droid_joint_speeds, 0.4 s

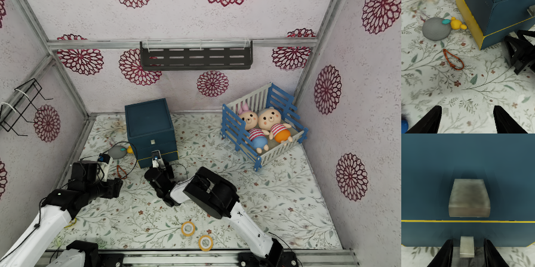R joints 56 136 76 35 40 16, 401 115 38, 92 24 -32, 26 -97 2, 37. L joints -9 51 36 -37 0 0, 255 265 133, 63 -9 -77, -16 -99 -1, 64. Camera -139 -80 884, 64 0 -76, -1 -100 -1

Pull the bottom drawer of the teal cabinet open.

[0.00, 0.00, 0.00, 0.00, 0.00, 0.00, 0.64, 0.00, 0.00, 0.00, 0.00, 0.00, 0.00, 0.33]
